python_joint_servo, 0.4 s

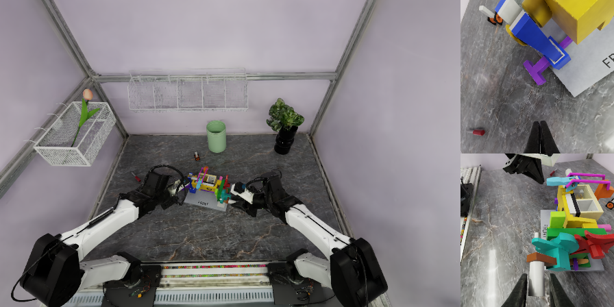R joints 23 67 35 -12 -44 -33, 229 -81 147, 21 84 -50, 97 -25 -1, 26. L joints -25 71 41 -23 -9 38, 302 188 104, 59 -13 -80, -72 -53 -45, 0. Camera -117 -55 878, 63 -1 -77, -2 -100 0
right.servo_j([0.407, 1.166, 0.616, -0.210, -0.766, -0.567])
right.gripper.move(0.026)
left.servo_j([-0.440, 1.241, 0.718, -0.400, -0.156, 0.661])
left.gripper.move(0.000)

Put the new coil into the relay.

right.gripper.move(0.025)
left.servo_j([-0.409, 1.353, 0.884, -0.379, -0.224, 0.416])
